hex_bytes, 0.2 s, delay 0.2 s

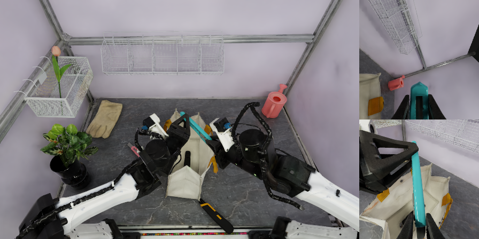R 101 543 355, -59 40 70, 75 -5 66, 17. L 18 516 424, 38 -11 92, 26 -94 -22, 24. Camera 866, 0 77 63, 100 0 0

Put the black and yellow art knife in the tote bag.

7CF82E7AC7A991184A6A88028007FF800800800FFF
